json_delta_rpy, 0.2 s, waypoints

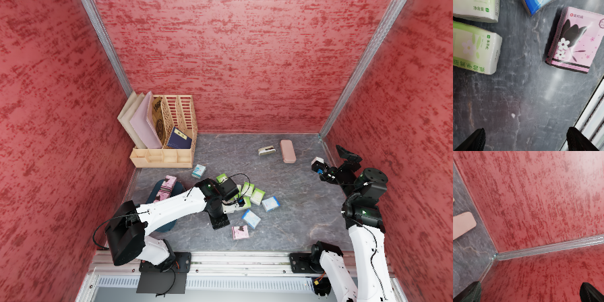R 300 -332 340, 99 6 -11, 13 -29 95, 82. L 152 88 103, 3 -12 -99, -94 -34 1, 68. Camera -120 59 879, 63 0 -77, 1 -100 0

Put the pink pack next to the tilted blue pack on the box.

{"right": {"position": {"x": 0.0, "y": 0.1, "z": -0.1}, "rotation": {"roll": 0.1, "pitch": 0.0, "yaw": 0.0}}, "left": {"position": {"x": -13.3, "y": -39.2, "z": -8.2}, "rotation": {"roll": 0.1, "pitch": -0.4, "yaw": -6.3}, "grip": 0.77}}
